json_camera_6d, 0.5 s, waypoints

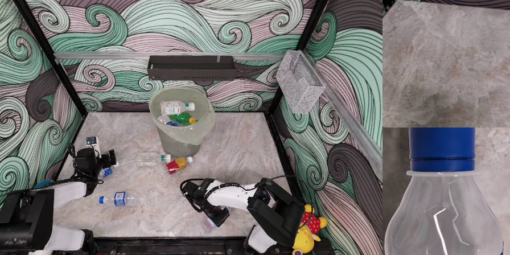R 112 367 820, 29 61 74, 63 46 -62, 53. L -411 116 911, -16 -37 92, 99 -12 12, 94. Camera 881, 1 -65 -76
{"right": {"position": [0.112, 0.367, 0.820], "rotation": [0.716, -0.652, 0.251, 0.635, 0.457, -0.623], "gripper": 0.053}, "left": {"position": [-0.411, 0.116, 0.911], "rotation": [-0.066, -0.922, -0.381, 0.985, -0.122, 0.122], "gripper": 0.094}}

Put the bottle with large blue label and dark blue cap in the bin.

{"right": {"position": [0.092, 0.281, 0.796], "rotation": [0.639, -0.728, 0.247, 0.739, 0.493, -0.458], "gripper": 0.012}, "left": {"position": [-0.411, 0.116, 0.911], "rotation": [-0.067, -0.922, -0.382, 0.985, -0.122, 0.123], "gripper": 0.094}}
